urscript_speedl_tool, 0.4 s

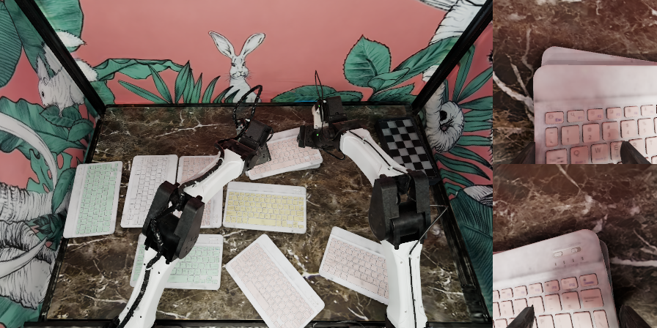R 191 826 535, -23 86 45, 97 26 1, 66. L 7 837 486, 10 85 52, 95 -24 21, 66. Camera 865, -1 88 48, 100 2 0

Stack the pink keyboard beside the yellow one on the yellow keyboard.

speedl(in_tool([-0.003, 0.026, 0.016, -0.07, 0.03, 0.02]), a=5) # right
rq_move(71) # right
speedl(in_tool([0.008, -0.036, -0.001, 0.12, 0.01, -0.01]), a=5) # left
rq_move(71) # left
